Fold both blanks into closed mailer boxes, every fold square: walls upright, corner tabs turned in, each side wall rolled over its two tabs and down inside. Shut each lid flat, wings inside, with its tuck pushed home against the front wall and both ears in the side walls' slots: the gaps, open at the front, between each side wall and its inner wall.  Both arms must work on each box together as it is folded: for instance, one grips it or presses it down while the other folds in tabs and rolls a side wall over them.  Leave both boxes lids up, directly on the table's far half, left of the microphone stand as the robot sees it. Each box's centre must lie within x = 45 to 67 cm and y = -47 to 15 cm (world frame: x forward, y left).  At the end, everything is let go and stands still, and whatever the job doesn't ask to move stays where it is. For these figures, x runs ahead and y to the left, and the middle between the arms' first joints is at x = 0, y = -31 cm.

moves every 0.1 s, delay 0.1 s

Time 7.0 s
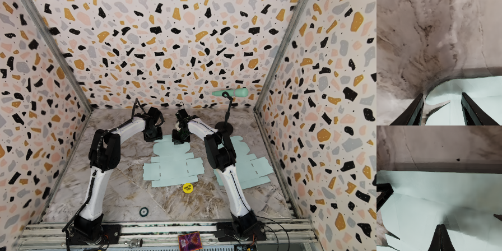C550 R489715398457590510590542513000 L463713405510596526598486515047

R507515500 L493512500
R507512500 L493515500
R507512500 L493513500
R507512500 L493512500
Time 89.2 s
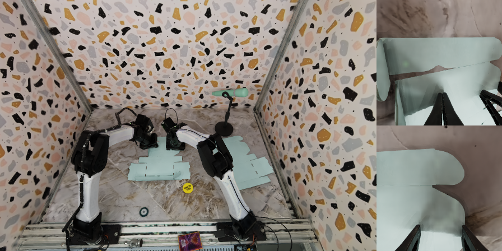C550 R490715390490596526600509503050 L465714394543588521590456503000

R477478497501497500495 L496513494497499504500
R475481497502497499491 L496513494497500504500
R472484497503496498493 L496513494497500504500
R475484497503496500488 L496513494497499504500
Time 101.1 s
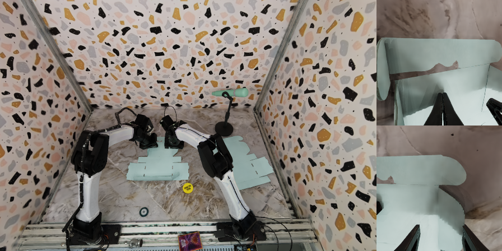C550 R485710388485595526599514504051 L464714394542588521590456504000

R498503504501500493491 L498513493496500503500
R522514514502505486491 L498513493497500503500
R538521521502509484500 L498513493497500503500
R539523522502508483500 L497513493497500504500
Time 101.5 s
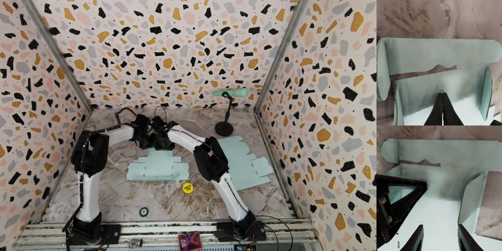C550 R474707383478595523597519511042 L464714394543588521590456504000

R540520523503508482500 L497513493497500504500
R540516524504508483500 L497513493497500504500
R539515524504507485500 L497513493497500504500
R538514523505507486500 L496513493497500504500
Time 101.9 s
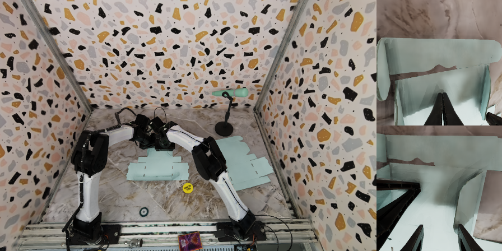C550 R474709383482596522598516511042 L464714394543588521590456504000

R538514523504507486500 L496513493497500504500
R538514523504507486500 L496513493497500504500
R538513523504507486500 L497513493497500504500
R534512520504506487500 L497513493497500504500
R531506518505506489500 L497513493497500504500
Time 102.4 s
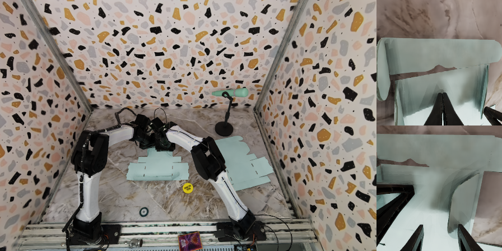C550 R478712385487597522599511508042 L464714394543588521590456504000

R523500514505504491500 L496513493497500504500
R513497509505502494500 L496513494497500504500
R506497504503500496500 L496513493497500504500
R501497502502500498500 L497513493497500504500
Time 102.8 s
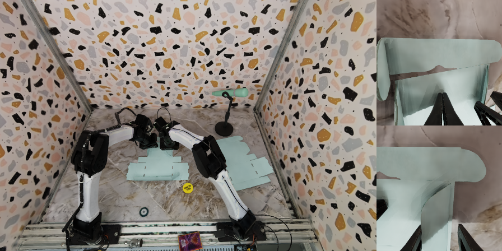C550 R483713388494597525600504505042 L464714394543588521590456504000

R500497501 L497513493497500504500
R498498500 L497513493497500504500
R498499499 L496513493497500504500
R498500498 L496513493497500504500
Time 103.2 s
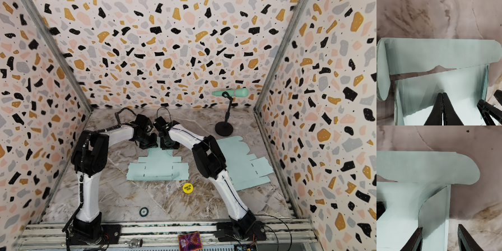C550 R484713389495596527600503505042 L464714394543588521590456504000

L496513494497500504500
L499501496497500504500
L501488499497500504500
L499474494497500503500
L496461489499499503500
L496451485
L499447475504499499500
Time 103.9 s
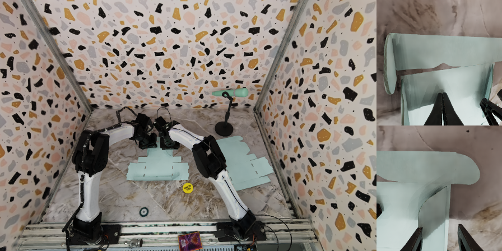C550 R484713389495596527600503505042 L462713392538591516592461507000

L502446469508499497500
L504454466510499496500
L508461472512499495500
L509466478513498494500
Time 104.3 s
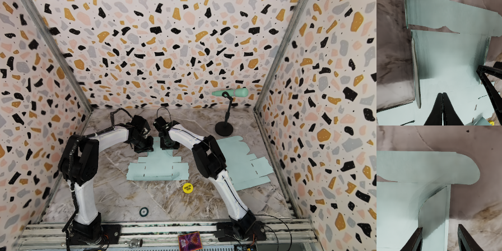C550 R484713389495596527600503505042 L460706379537591518592461507000

L508468480513498493500
L508468481514498493500
L509469481515498492500
L510474479515498492500
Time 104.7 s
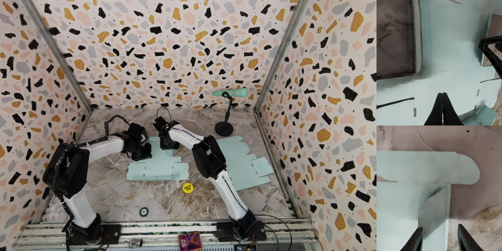C550 R484713389495596527600503505042 L460706368538590523591460508000

L510479477514498491500
L510483477513497490500
L510485478513497489500
L511493492513498490500
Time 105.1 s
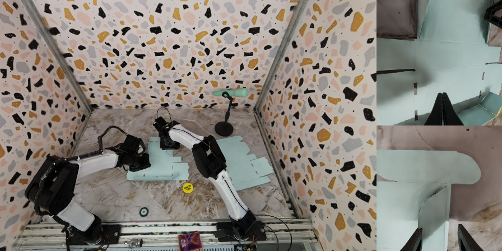C550 R484713389496596526600503505042 L459709355540587527590456508000

L512498506512499491500
L513500516511499492500
L512497517510500493500
R499499500500501499500 L511494514509500494500
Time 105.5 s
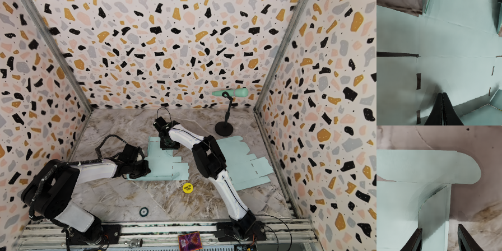C550 R484713389496596526600503505042 L460714355543584532588452507000

R498499500499501498500 L509496510507501496500
R498499500498502497510 L506501506505501497500
R498500500498502496510 L504504502503501498500
R500507498497502495505 L502507498
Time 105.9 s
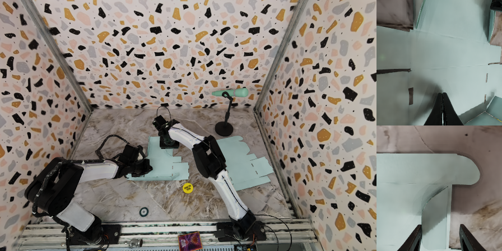C550 R482709390494596527600505504051 L462714358547580537586448504000

R504513495496501493500 L500508496
R505516496497501492500 L499508494
R504514497500501491500 L498508492497501501500
R503513499502500491500 L498508491497501502500
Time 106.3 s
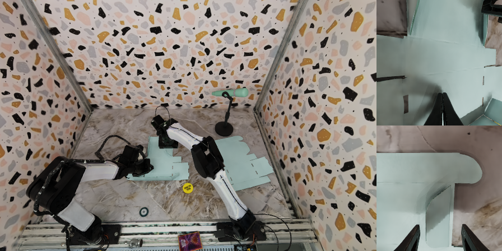C550 R482711389498597525600502503051 L462714359548578539584447502000

R503513499503500490500 L498508491496501502500
R503513501504500490500 L498508491496501502500
R504514502504501490500 L498508491496501502500
R505513503503501492500 L498508490496501502500
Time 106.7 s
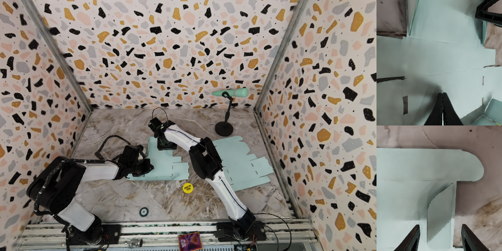C550 R482712388503596529600496504051 L462714359549578540584446502000

R505510503502501494500 L497508490496501502500
R505509504502501495500 L497508490496501502500
R504509503501501495500 L497508490496501502500
R504509503501501496500 L497508490496501503500
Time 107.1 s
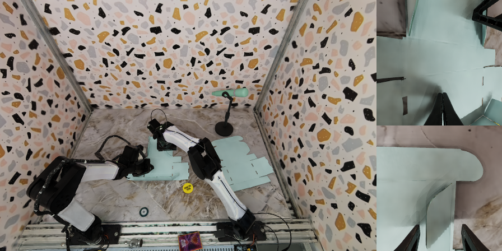C550 R482713388505595530600494503051 L463714359549578540584446502000

R504509503501500496500 L497508490496501503500
R503508502501500496500 L497508490496501503500
R502505501 L497508490496501503500
L497508490496501503500
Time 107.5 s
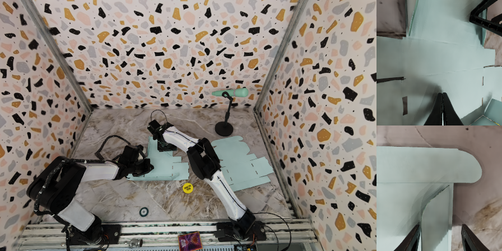C550 R483715389508595530599490503051 L463714359549578540584446502000

L497508490496500503500
L497508490496500503500
L496508491496500503500
L496508491496500503500
R503495499500500501495 L496508491496500503500
R507490498500501501495 L496508490496500503500
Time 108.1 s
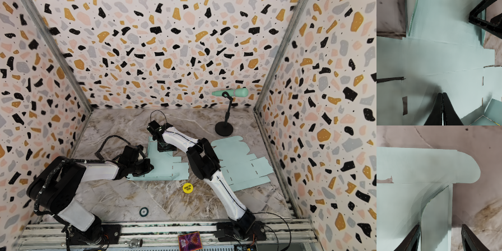C550 R483715389509595531599490503049 L463714359549578540584446502000

R509491498500501501491 L496508491496500503500
R510491497500500501493 L496508491496500503500
R512489497499500501488 L496508491496500503500
R514486496499500500491 L496508490496500503500
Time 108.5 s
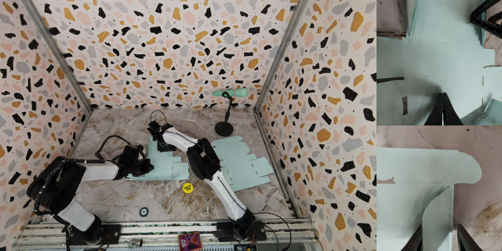C550 R483715388508594532600491503037 L463714359549578540584446502000

R514486497497500502484 L497508491496500503500
R515486497495501505487 L496508491496500503500
R513487498494501506489 L496508491496500503500
R511488498494501507495 L496508491496500503500
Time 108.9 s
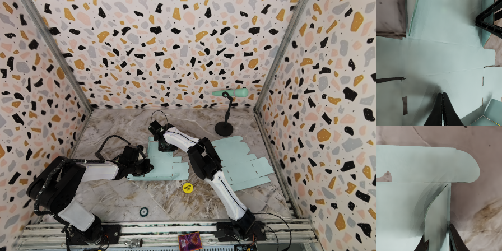C550 R485715389507595530600492502018 L463714359549578540584446502000

R507489497494500507494 L496508490496500503500
R505489495495499507500 L496508490496500503500
R505489495496499505486 L496508490496500503500
R506490495496500504487 L496508491496500503500
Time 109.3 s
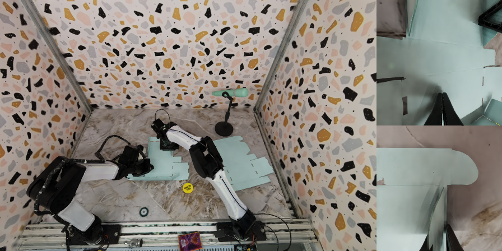C550 R486715389504596527600495502003 L463714359549578540584446502000

R504490495497500504500 L496508490496500503500
R502490495497500504500 L496508490496500503500
R502490495497500504500 L496508490496500503500
R502490495497500504500 L496508491496500503500
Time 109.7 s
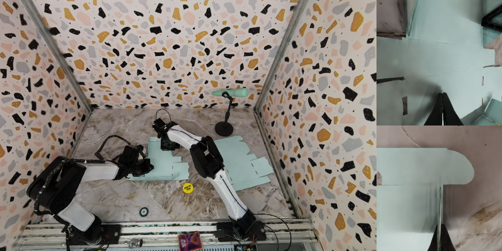C550 R486715389503597526600496502001 L463714359549578540584446502000

R502490495498500503500 L496508490495500503500
R502491495 L496508490496500503500
R502491495 L496508490496500503500
R501493496 L496508490496500503500
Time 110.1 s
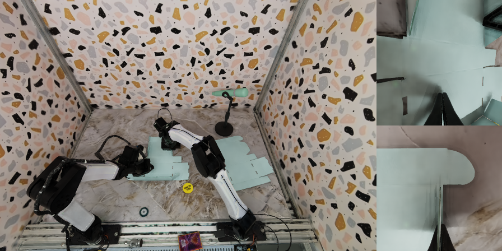C550 R486714389500597525600500501001 L463714359549577540584446502000

R501496496 L496508491495500503500
R501499497 L496508490495500503500
R501501497 L496508490496500503500
R501502498 L496508490496500503500
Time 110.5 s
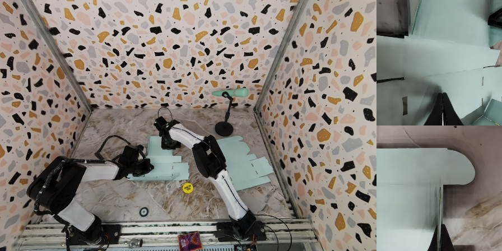C550 R486713388499597525600500501001 L463714359549577540584446502000

R501501498 L496508490496500503500
R502502498 L496508490495500503500
R502501499 L496508490495500503500
R502501499 L496508490495500503500
R502501500 L496508490496500503500
L496508490495500503500
L496508490495500503500
R501492495498499500500 L496508490495500503500
R500482489496499500500 L496508490496500503500
R500482487496499497500 L496508490496500503500
R499482487496499495500 L496508490496500503500
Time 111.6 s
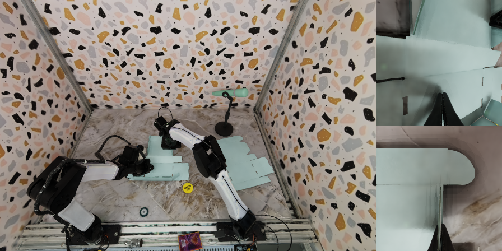C550 R487711387501597522600499501001 L463714359550577540584446501000

R499486486497499492500 L495508491496500503500
R500490486498498491500 L495508491496500503500
R500496490499499490500 L495508491496500503500
R501501494500500490500 L495508491495500503500
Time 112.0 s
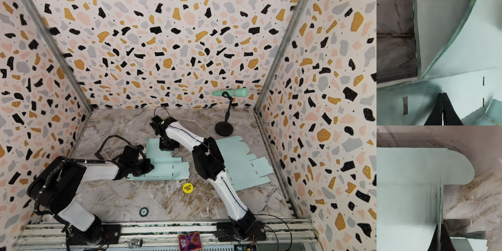C550 R486705380507598517600492503001 L463713359550577540584445501000

R501503495501500491500 L495509490495500503500
R502505494500500491500 L494509490495500503500
R501505496500500493500 L494509490495500504500
R501505499500500495500 L494509490495500504500
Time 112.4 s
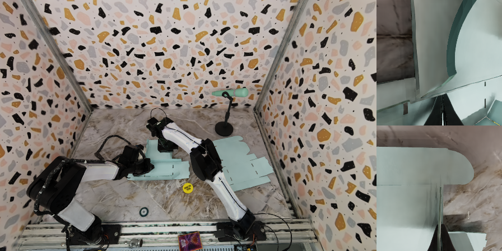C550 R486704378514598517599486503001 L463713359550577540583445501000

R501506501500500496500 L494510490495500504500
R501506501500500497500 L494510491495500504500
R501506501500500497514 L494510491495500504500
R500506502500499497512 L494510491495500504500
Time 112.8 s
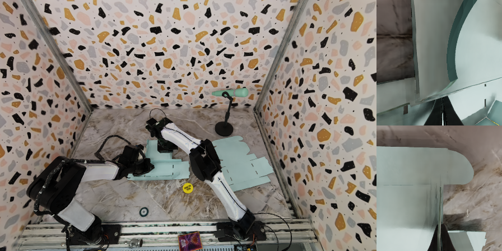C550 R487704377515597517599484503003 L463713359550577540584445501000

R499506503501499498508 L494509491496500504500
R495509507 L495507492496500503500
R496511506 L495507492496500503500
R495509506 L495507492496500503500
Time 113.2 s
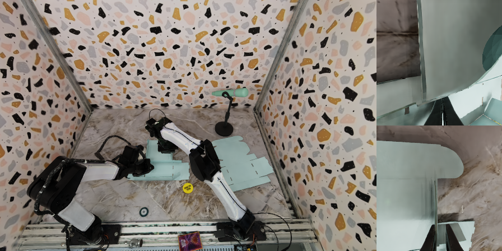C550 R488704376518597516598481504012 L463714359549577540584446502000

R496506504501500501512 L495507492496500503500
R497504502501500501512 L495507492496500503500
R499502501500500501506 L495507492496500503500
L495507492496500503500
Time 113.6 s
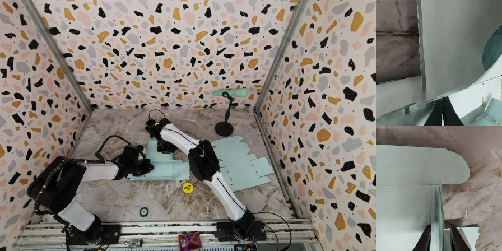C550 R487706378517597517598482504024 L463714359549577540584446502000

L495507492496500503500
L495507492496500503500
R500485498502501502500 L495507492496500503500
R499471497504501504500 L495507492496500503500
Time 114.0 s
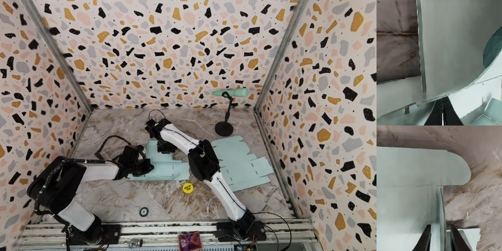C550 R487706378517597517598482504024 L463714359549577540584446502000

R498466497506500506500 L495507492496500503500
R496461497508500508500 L495507492496500503500
R494459498510500509500 L495507492496500503500
R492461500511501510500 L495507492496500503500
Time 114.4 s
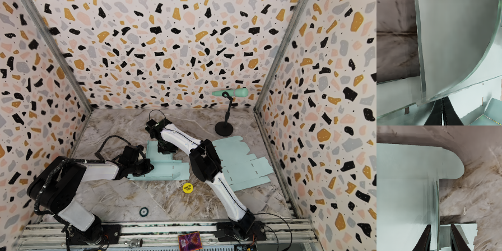C550 R487702376515597519599484504024 L463714359549577540584446502000

R492465501511501510500 L495507492496500503500
R493467501511502510500 L495507492496500503500
R503470513508502516506 L495507492496500503500
R512473526505502521506 L495507492496500503500
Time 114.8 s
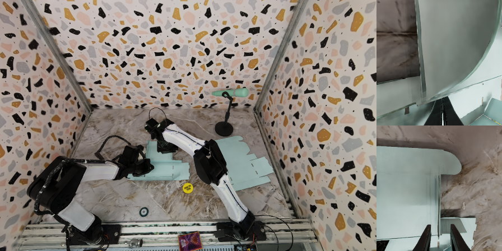C550 R487698374509596525599489504026 L463714359549577540584446502000

R515479532502502526508 L496507492496500503500
R516483537500501529505 L495507492496500503500
R509488532499499530508 L495507492496500503500
R499490526500497531506 L495507492496500503500
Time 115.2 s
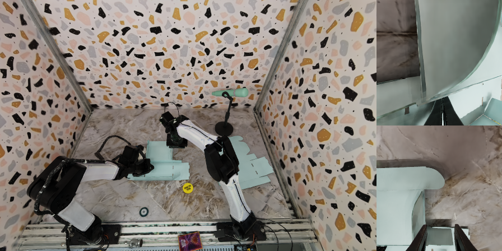C550 R497699383492598521600508498036 L463714359549577540584446502000

R489483519504497531500 L495507492496500503500
R484475514509498530500 L495507492496500503500
R481473515513500529500 L496507492496500503500
R481473520515501529500 L495507492496500503500
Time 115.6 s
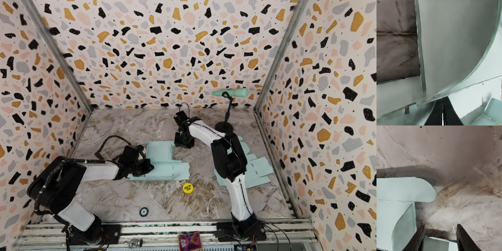C550 R498704385473594519596528497039 L463714359549577540584446502000

R483478525516503529500 L495507492496500503500
R486482527516504528500 L495507492496500503500
R487478524514503523500 L495507492496500503500
R485473525514503522500 L495507492496500503500
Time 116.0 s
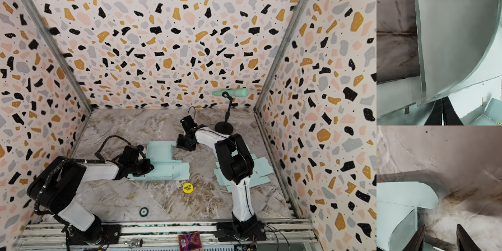C550 R498709386458587526589544494039 L463714359549577540584446502000

R484468526515502521500 L495507492496500503500
R487471523514502520500 L495507492496500503500
R490472519512502517500 L495507492496500503500
R490471520512502517500 L495507492496500503500
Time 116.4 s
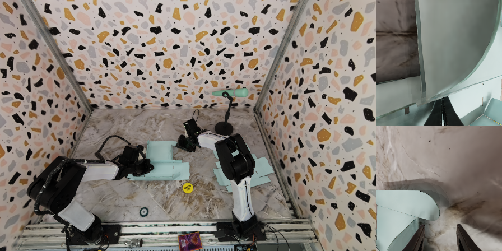C550 R496710389450581532584554494039 L463714359549577540584446502000

R490471520513502518500 L495507492496500503500
R491472520513502519500 L495507492496500503500
R493473519512502518500 L495507492496500503500
R492470518511501515500 L496507492496500503500
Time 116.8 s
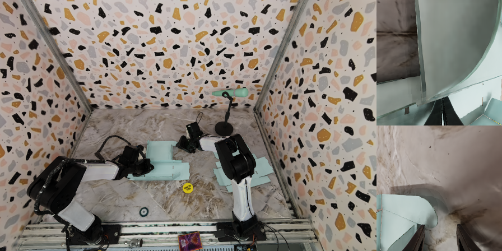C550 R496712391444574537578562494039 L463714359549577540584446502000

R491469516510500512500 L495507492496500503500
R491470514509499510500 L495507492496500503500
R493473511507499508500 L495507492496500503500
R494475510506499508500 L495507492496500503500
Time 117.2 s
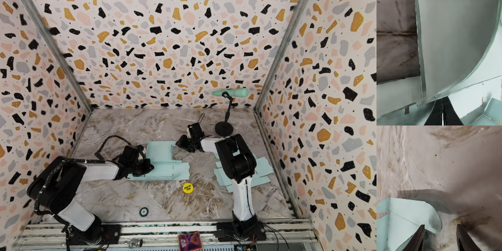C550 R495710393441570540576565496039 L463714359549577540584446502000

R494476509506499507500 L496507492496500503500
R495477509506499506500 L495507492496500503500
R496480507505499504500 L495507492496500503500
R497484505504499503500 L496507492496500503500
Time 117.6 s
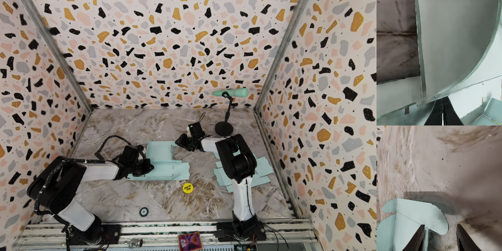C550 R494707394438567541572569498039 L463714359549577540584446502000

R498489504503500502500 L495507492496500503500
R499494503 L495507492496500503500
R500498502 L495507492496500503500
L495507492496500503500
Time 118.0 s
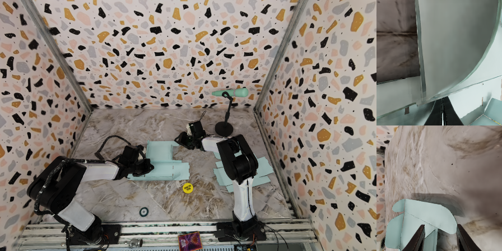C550 R494704395436564543571570500039 L463714359549577540584446502000

L495507492496500503500
R501505500499499499500 L496507492496500503500
R502511500498498499500 L495507492496500503500
R502516499497498499500 L495507492496500503500
R503521498496497499500 L495507492496500503500
R496522497496497499500 L495507492496500503500
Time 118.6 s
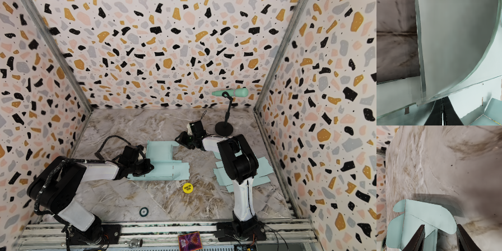C550 R495704395436564542570571500039 L463714359549577540584446502000

R490522497496497498500 L495507492496500503500
R485521497497497498500 L495507492496500503500
R483520496497498498500 L495507492496500503500
R486520495497498497488 L495507492496500503500
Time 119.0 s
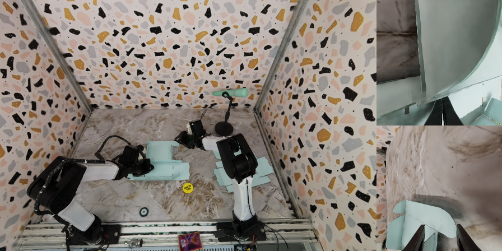C550 R493704396435563542570572501039 L463714359549577540584446502000

R490521495496499495488 L495507492496500503500
R496521497496500494480 L495507492496500503500
R499522497496501493486 L495507492496500503500
R500525495495500492479 L496507492496500503500
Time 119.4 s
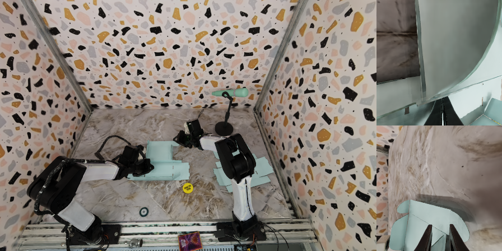C550 R490703397435563542570571502014 L463714359549577540584446502000

R500526493494500492486 L495507492496500503500
R499526493495499492500 L495507492496500503500
R499526493495499493500 L495507492496500503500
R499526492495499489500 L495507492496500503500
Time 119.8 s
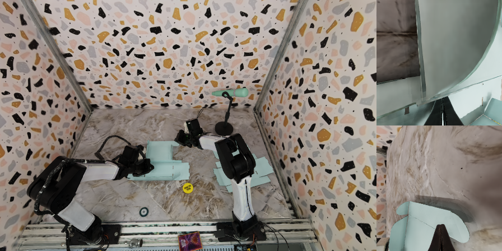C550 R490703397437565542572570501000 L463714359549577540584446502000

R500523492495499486500 L495507492496500503500
R501515495497500485500 L495507492496500503500
R502508498499500484500 L495507492496500503500
R504508498499500484500 L495507492496500503500
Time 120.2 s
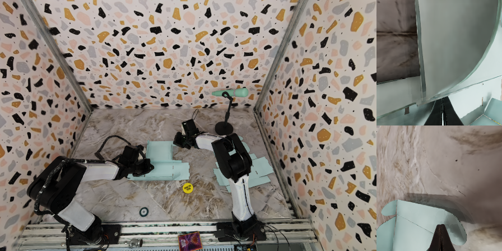C550 R489706396444573540580561501000 L463714359549577540584446502000

R505511496498500483500 L495507492496500503500
R506513495497501482500 L495507492496500503500
R506515494496501482500 L495507492496500503500
R506514495497501482500 L495507492496500503500
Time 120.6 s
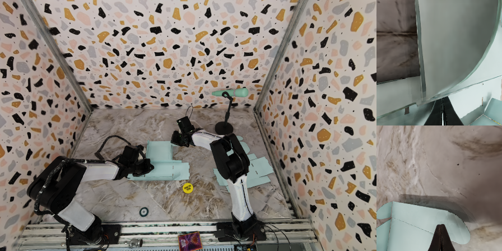C550 R488706396454579541587549502000 L463714359549577540584446502000

R507513495497501481500 L495507492496500503500
R508513495497501481500 L495507492496500503500
R508512495497501481500 L495507492496500503500
R509513494497501481500 L495507492496500503500
